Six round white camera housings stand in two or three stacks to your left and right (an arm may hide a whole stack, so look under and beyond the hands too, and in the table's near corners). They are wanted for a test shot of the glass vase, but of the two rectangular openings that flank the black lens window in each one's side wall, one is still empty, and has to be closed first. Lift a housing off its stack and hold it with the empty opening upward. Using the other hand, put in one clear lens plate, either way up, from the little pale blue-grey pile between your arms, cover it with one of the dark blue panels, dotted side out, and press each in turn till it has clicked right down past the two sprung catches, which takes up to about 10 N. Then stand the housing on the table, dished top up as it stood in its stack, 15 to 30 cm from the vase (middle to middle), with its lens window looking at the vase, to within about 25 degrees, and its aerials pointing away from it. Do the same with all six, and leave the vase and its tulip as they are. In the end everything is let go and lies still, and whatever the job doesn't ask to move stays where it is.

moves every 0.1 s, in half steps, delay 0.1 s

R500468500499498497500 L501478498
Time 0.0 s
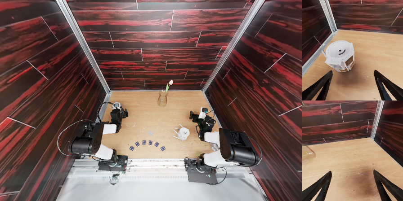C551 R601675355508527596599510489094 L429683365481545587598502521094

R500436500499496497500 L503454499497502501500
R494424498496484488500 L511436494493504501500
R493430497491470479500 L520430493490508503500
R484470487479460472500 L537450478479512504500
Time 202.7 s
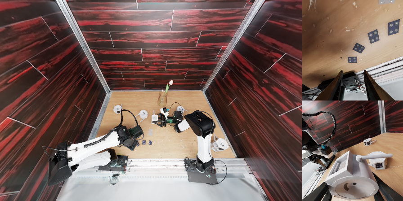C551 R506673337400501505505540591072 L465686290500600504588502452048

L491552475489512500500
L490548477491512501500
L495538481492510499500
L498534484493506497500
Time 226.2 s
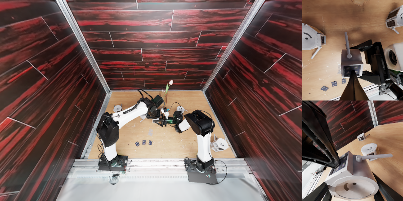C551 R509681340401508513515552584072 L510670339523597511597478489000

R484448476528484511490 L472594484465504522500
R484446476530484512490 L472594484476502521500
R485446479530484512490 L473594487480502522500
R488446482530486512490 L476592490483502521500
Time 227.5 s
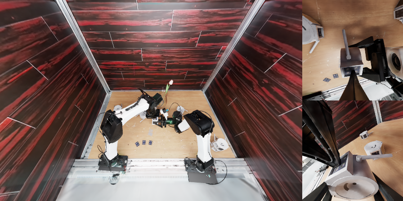C551 R507681337401508507510554584072 L509671336524597503597477489000

R497446503531498513490 L484588519540490518500
R499446508529500514490 L486588524528490520500
R498446510529502514490 L485588526515490521500
R499448508527502513490 L486590524505492519500
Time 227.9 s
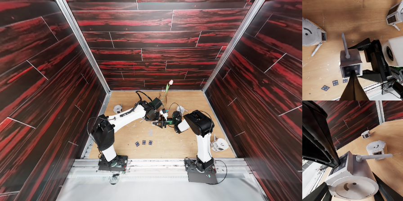C551 R507681337400508505509552585072 L508671335524595520597478486000

R500448506525500512490 L487592521499492519500
R497450503525500512490 L484592517497492518500
R497450503525500512490 L484592517496492520500
R495450502525500512490 L483592515496492520500
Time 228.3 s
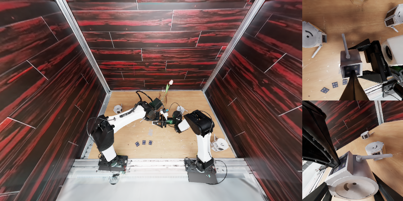C551 R507681337400508506509551585072 L509671335525594522597478486000

R495450502525500512490 L483592515496492520500
R495450502525500512490 L483592515496492520500
R495450502525500512490 L483592515496492520500
R495450502525500512490 L483592515496492520500
R495450502525500512490 L483592515496492520500
R495450502525500512490 L475598507496492520500
R495450502525500512490 L468602500496492520500
R495450502525500512490 L468602500495492522500
R495450502525500512490 L462606493492492525500
R495450502525500512490 L457608489489492526500
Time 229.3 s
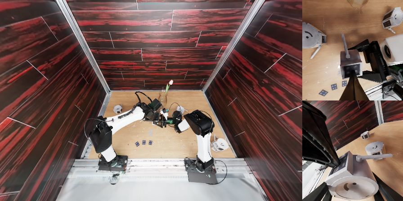C551 R507681337400508506509551585072 L509671335528593525596475486000

R495450502525500512490 L455610484489494528500
R495450502525500512490 L455610484486494529500
R495450502523500514490 L449614481485494533500
R495450502523500514490 L447616476482494534500
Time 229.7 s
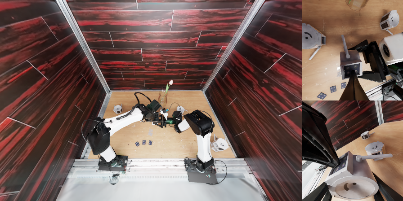C551 R507681337400508506509551586072 L509671335530591528595473485000

R495450502523500514490 L442618472482494534500
R495450502523500514490 L439620469481494536500
R495450502523500514490 L440618471479494535500
R495450502525500512490 L440618471478494538500
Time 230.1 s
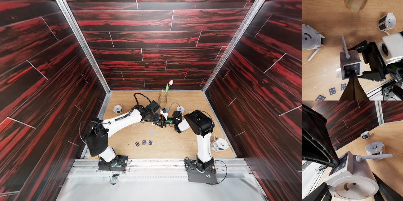C551 R507681337400508506509551586072 L509670335533589530594470485000

R497450503525500512490 L440616471478494538500
R497450503523500514490 L440614471478494538500
R497450503523500514490 L440614471478494538500
R497450503523500514490 L442616472475494540500
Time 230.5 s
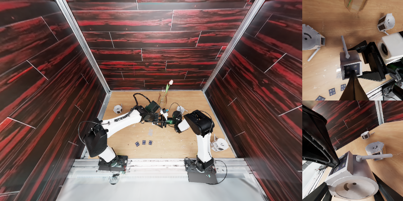C551 R507681337400508506509551586072 L509670335533589531594470485000

R497450503523500514490 L440616471475494540500
R497450503523500514490 L440614471475494540500
R497450503523500514490 L442610472478494538500
R497450503523500514490 L440612471478494538500
R497450503525500512490 L440612471478494538500
R497450503525500512490 L452592476475494540500
R497450503523500514490 L461572480475494540500
R497452503523500514490 L470548483476494538500
R497458501521500513490 L476538486479494537500
